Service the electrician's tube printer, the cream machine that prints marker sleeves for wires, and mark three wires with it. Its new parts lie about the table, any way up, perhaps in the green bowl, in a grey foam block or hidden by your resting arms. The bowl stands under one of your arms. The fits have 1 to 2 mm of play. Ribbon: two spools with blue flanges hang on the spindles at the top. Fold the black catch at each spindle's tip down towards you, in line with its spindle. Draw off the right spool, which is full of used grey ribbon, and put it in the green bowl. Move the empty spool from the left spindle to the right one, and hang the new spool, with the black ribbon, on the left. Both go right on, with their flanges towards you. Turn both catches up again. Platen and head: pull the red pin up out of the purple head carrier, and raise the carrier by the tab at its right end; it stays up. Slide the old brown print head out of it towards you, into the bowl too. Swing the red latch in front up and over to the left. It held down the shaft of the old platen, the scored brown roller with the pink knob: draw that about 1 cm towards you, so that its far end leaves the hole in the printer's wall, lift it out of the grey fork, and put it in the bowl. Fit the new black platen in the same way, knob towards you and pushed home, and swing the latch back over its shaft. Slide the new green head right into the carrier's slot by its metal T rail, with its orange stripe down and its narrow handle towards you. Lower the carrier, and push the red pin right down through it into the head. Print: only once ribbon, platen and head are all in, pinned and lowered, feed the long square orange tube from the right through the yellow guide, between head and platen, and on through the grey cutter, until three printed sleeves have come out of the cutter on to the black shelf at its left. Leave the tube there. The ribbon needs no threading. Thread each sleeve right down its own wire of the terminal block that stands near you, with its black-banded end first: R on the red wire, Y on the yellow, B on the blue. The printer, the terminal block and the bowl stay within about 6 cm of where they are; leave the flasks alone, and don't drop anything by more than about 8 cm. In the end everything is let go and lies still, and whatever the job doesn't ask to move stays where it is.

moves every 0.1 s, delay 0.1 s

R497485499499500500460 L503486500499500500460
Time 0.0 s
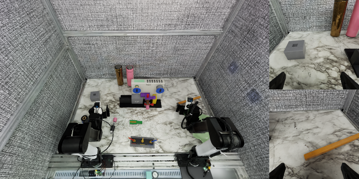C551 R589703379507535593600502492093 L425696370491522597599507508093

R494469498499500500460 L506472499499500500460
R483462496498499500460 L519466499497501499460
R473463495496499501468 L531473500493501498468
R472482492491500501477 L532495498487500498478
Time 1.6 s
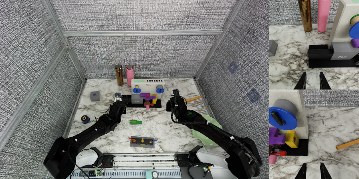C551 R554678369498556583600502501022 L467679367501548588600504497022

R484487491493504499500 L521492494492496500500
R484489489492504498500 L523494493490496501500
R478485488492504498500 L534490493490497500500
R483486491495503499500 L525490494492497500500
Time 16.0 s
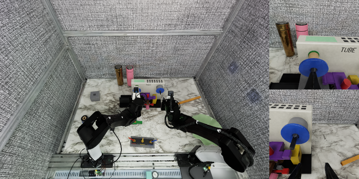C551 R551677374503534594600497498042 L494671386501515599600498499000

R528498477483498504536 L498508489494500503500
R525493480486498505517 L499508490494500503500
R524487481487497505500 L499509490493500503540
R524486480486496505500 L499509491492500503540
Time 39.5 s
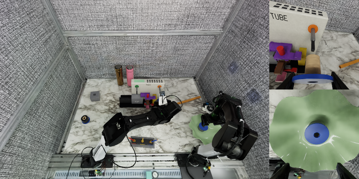C551 R615693329500600493600500508077 L539676370509542590599483498061

R500498498
R500498498
hold
hold
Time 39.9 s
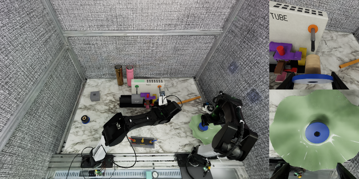C551 R615693329501600493600500508077 L539676370509542590599483498061

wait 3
L500500502
L500499505
L500499507
L500499509
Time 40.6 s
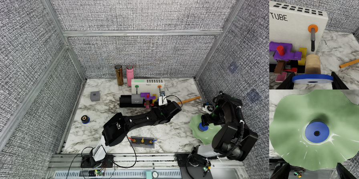C551 R615693329501600493600500508077 L539676370508542590599483498061

L500498508
L500498506
L501498504
L501498503
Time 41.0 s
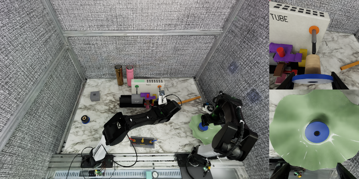C551 R615693329501600493600500508077 L539676372508542591599483499061

L501498503
L501499503
L501499502
L502500501
L502500500
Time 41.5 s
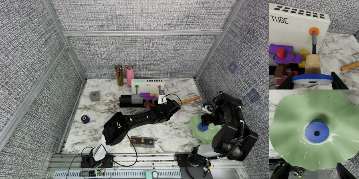C551 R615693329501600493600500508077 L538676373508541591599484499061

L502500499
hold
hold
hold
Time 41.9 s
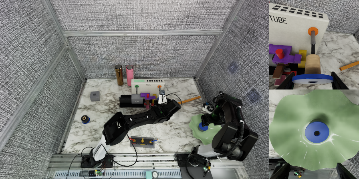C551 R615693329501600493600500508077 L539676373508542590599483498061

L500500501
L500500503
L500500505
L500500506
L500500506
L500500506
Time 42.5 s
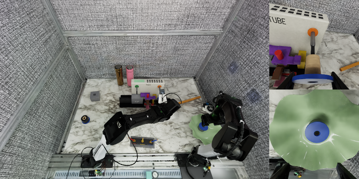C551 R615693329501600493600500508077 L539676374509542590599483498061

L500500508
L500500509
L501500510
L501500509
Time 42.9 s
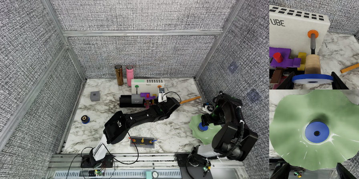C551 R615693329501600493600500508077 L539676376508542590599483499061

L501500509
L500499509
L500499507
L500499504
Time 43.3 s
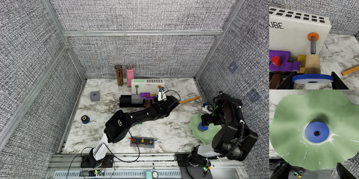C551 R615693329501600493600500508077 L539676379508542590599484499061

L501499502
hold
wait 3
L499501502501500504490
L498502505500500509490
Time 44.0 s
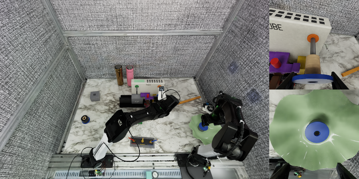C551 R615693329501600493600500508077 L539676380509542590599484498061

L497501507500500512490
L496501507500499514490
L497501506500500512490
L499501506500500511490
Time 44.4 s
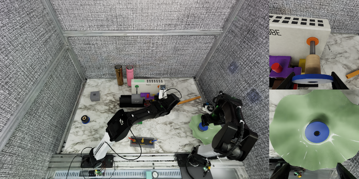C551 R615693329501600493600500508077 L539676383505542591600492498061

L501499508500500503490
L502499510500500497490
L503499511500501492490
L503498512500501489490
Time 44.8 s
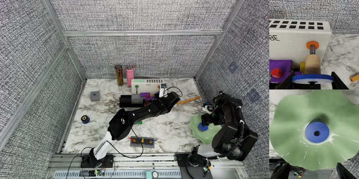C551 R615693329501600493600500508077 L539676385503542591600496499061

L503499509500501491490
L503500507500501491490
L502500506501500491490
L502500507501500491490
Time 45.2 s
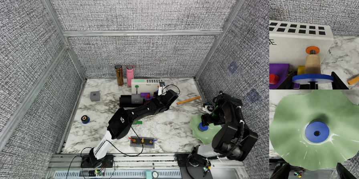C551 R615693329501600493600500508077 L539676389507543590599490498061

L501500507501500493490
L500501506500500496490
L500501506501499497490
L500501506
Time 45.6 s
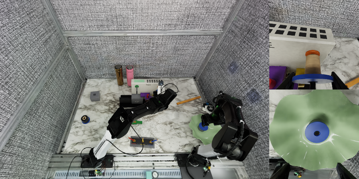C551 R615693329501600493600500508077 L539676391508542590599486497061

L500500504
L500499503
hold
hold
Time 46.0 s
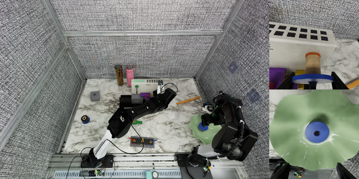C551 R615693329501600493600500508077 L539676392508541591599485498061

hold
hold
L500500500500500499520
L500500500500500499520
L500500500500500499517
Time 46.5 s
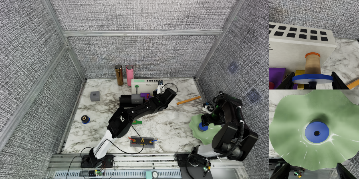C551 R615693329501600493600500508077 L539676393508541591599484498070

hold
hold
hold
L499502485499499499500
L498501471500498499500
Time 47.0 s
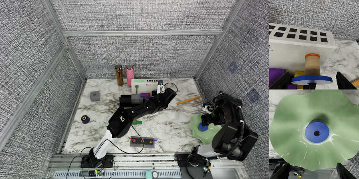C551 R615693329501600493600500508077 L539676393509541591599483498079

L491502459499498500500
L486492450500499500500
L487478460
L477471468502497497500
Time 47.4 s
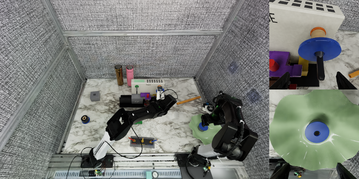C551 R615693329501600493600500508077 L537683382508546589599486498079

L467476473501496498500
L458484470499495500500
L465488477499496501500
L465488478499496502500
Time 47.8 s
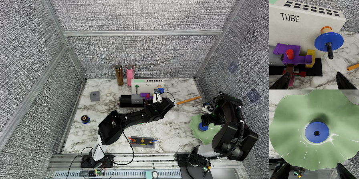C551 R615693329501600493600500508077 L530678374508546588599483500079

L462491476499496502500
L454494472497496503500
L463491478499496503500
L463490480499496502500
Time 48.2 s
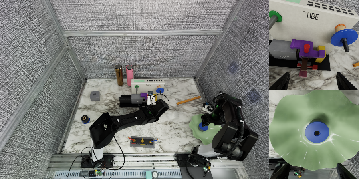C551 R615693329501600493600500508077 L520677369505549587599483504079

L459493481498496503500
L450497478497496504500
L460495483498497504500
L459495486497497503500
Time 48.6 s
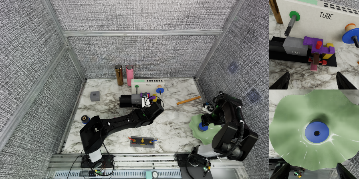C551 R615693329501600493600500508077 L510676363503551586599484506079

L455498489496497503500
L447502487495496504500
L459501488496498504500
L461501489496498503500
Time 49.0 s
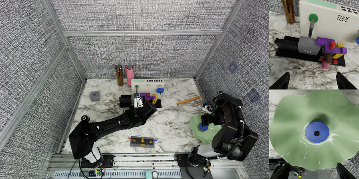C551 R615693329501600493600500508077 L497675361499553585598484510079

L458504490495499504500
L449506490494498505500
L460503491495499504500
L463504491495500504500
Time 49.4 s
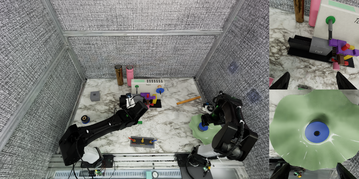C551 R615693329501600493600500508077 L485674360496555583598484515079

L461508492494500505500
L451510492493500506500
L462507492494501505500
L464507491495502505500
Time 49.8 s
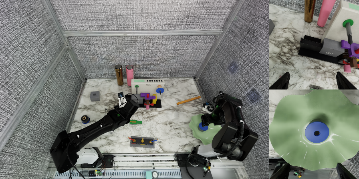C551 R615693329501600493600500508077 L473675360493558581597485519079

L464509492494502505500
L455512493493501506500
L466508493494501505500
L468510492494502505500
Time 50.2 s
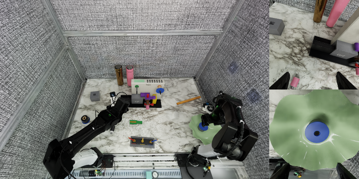C551 R615693329501600493600500508077 L460676360490561578596487523079

L466512492493503505500
L457515492493501505500
L468511492495502504500
L472511491494504503500
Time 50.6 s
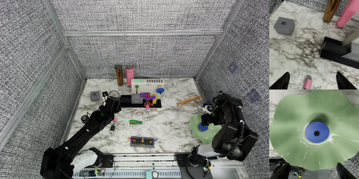C551 R615693329501600493600500508077 L448677360486564575596490527079

L470513492494504503500
L461514492494502503500
L473512492495503503500
L476511492496505503500
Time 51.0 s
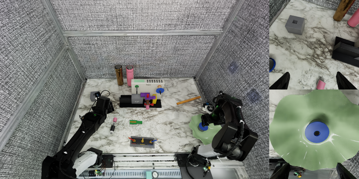C551 R615693329501600493600500508077 L435680360483568572595492531079

L474512492496505503500
L464515490495503503500
L476510492497504502500
L479510492497505502500
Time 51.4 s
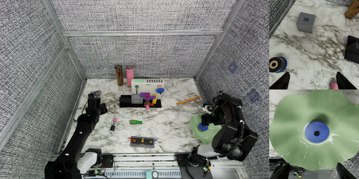C551 R615693329501600493600500508077 L424684358480571567594495534079

L476511491497505502500
L468514489497503502500
L477511491498504502500
L481513491498505502500
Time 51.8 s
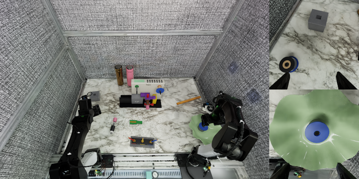C551 R615693329501600493600500508077 L413687355477573564593497536079

L478514490498505502500
L470518486497504502500
L479515489497504502500
L484513492498507503500
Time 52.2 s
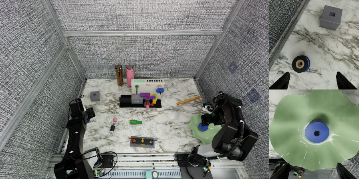C551 R615693329501600493600500508077 L402691351475575561592498539079

L485511494500508503500
L481512493500507503500
L489509495500506503500
L498511500500507502500
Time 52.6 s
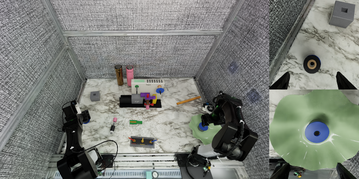C551 R615693329501600493600500508077 L394694348475576560592501538079

L502513501500505501500
L502516500499504500500
L501515499
L500512500500502500500
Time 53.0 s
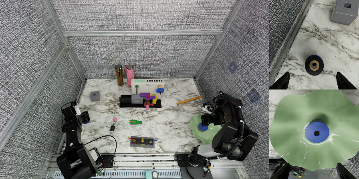C551 R615693329501600493600500508077 L393698348476577560593501536079

L501511500
L501511499500501500500
L501511499
L502509499
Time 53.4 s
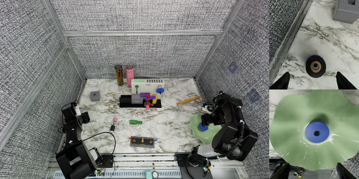C551 R615693329501600493600500508077 L392701349476577559593501536079

L502507498
L503504498
L503503498
L504504498
